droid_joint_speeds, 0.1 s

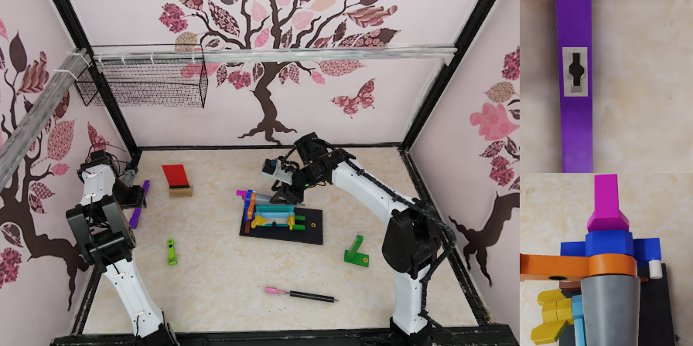R joints 28 116 104 -50 -35 -43, 385 8 174, 7 69 -72, 99 -15 -4, 44. L joints 25 127 107 -63 9 27, 429 477 66, 19 -8 -98, -4 -100 7, 54. Camera -126 64 894, 64 -1 -77, -3 -100 0

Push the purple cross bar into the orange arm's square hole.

[0.00, 0.00, 0.00, 0.00, 0.00, 0.00, 0.51, -0.02, 0.02, -0.03, 0.10, -0.01, -0.02, 0.39]
